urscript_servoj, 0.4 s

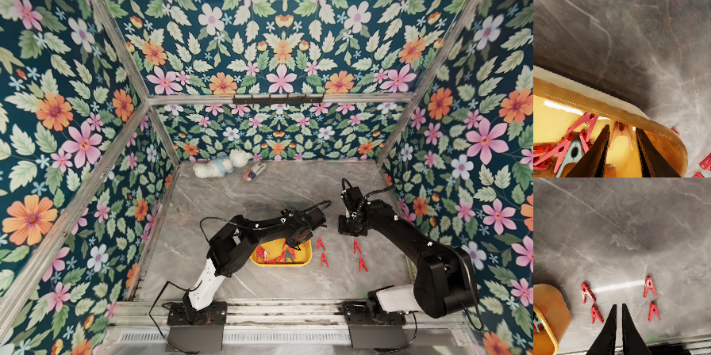R joints 14 81 55 -53 5 24, 268 -254 101, 19 -4 -98, -19 -98 0, 7. L joints -59 124 91 -46 -11 -83, 268 -62 35, 25 -6 -97, 42 -89 16, 32. Camera -109 54 904, 63 1 -77, 0 -100 -1
servoj([0.2437, 1.4202, 0.9556, -0.9245, 0.0819, 0.4274]) # right
rq_move(235) # right
servoj([-1.0272, 2.1573, 1.5844, -0.7953, -0.1836, -1.4503]) # left
rq_move(166) # left

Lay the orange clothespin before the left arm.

rq_move(238) # right
servoj([-1.0212, 2.2057, 1.5994, -0.7906, -0.1779, -1.4273]) # left
rq_move(169) # left
